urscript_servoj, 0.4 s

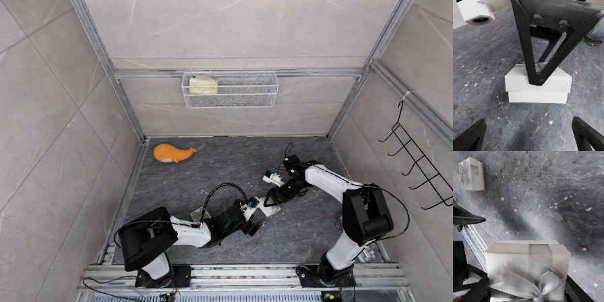R joints 16 99 65 -57 -38 -15, 257 -122 104, -18 58 -79, 45 -67 -59, 72. L joints -62 91 30 34 -7 -3, 216 -48 105, 53 -72 -45, -80 -60 0, 91. Camera -122 67 901, 64 0 -76, 0 -100 0
servoj([0.2834, 1.7200, 1.1331, -0.9943, -0.6569, -0.2619]) # right
rq_move(60) # right
servoj([-1.0766, 1.5863, 0.5156, 0.5992, -0.1274, -0.0539]) # left
rq_move(11) # left

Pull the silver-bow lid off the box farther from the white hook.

rq_move(67) # right
servoj([-1.0775, 1.5906, 0.5294, 0.6156, -0.1232, -0.0436]) # left
rq_move(13) # left
